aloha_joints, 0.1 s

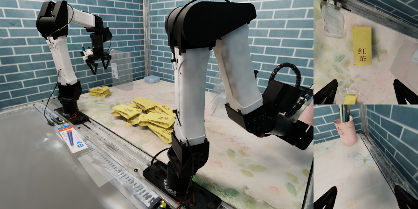R joints -32 86 22 42 -15 0, 347 -468 96, 89 -26 -37, -31 -95 -10, 92. L joints 24 84 73 -71 -7 -85, 245 434 157, 8 17 -98, 94 32 13, 92. Camera -292 -502 377, 67 63 -39, 68 -73 0
[0.422, 1.469, 1.281, -1.240, -0.124, -1.489, 0.99, -0.554, 1.505, 0.382, 0.740, -0.260, 0.008, 1.00]

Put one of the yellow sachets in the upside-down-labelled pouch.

[0.510, 1.549, 1.249, -1.182, -0.049, -1.407, 1.00, -0.554, 1.505, 0.382, 0.740, -0.260, 0.008, 1.00]
